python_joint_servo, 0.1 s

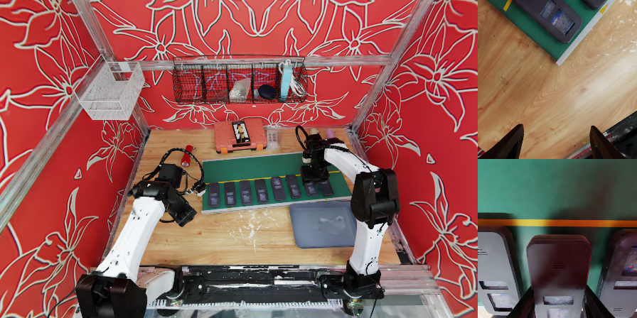R joints 12 118 94 -66 0 6, 386 -227 60, 2 1 -100, 10 -99 -1, 47. L joints -6 68 58 -68 3 40, 221 272 140, 20 -8 -98, -71 -70 -9, 66. Camera -99 63 864, 61 2 -79, 0 -100 -2
right.servo_j([0.213, 2.062, 1.639, -1.144, 0.007, 0.098])
right.gripper.move(0.047)
left.servo_j([-0.096, 1.187, 1.016, -1.192, 0.048, 0.702])
left.gripper.move(0.066)

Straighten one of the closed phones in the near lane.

right.servo_j([0.215, 2.086, 1.621, -1.127, 0.013, 0.099])
right.gripper.move(0.003)
left.gripper.move(0.067)
